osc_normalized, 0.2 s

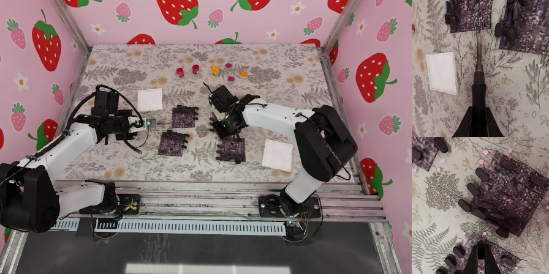R 265 -88 55, 27 15 -95, 52 -86 1, 9. L 273 233 82, 50 -25 -83, -86 -5 -50, 15. Camera -168 -40 832, 46 2 -89, 2 -100 -2

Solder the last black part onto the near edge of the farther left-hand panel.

[0.045, 0.144, -0.003, -0.003, -0.003, 0.222, 1.00, 0.000, 0.000, 0.000, 0.000, 0.000, 0.000, 1.00]
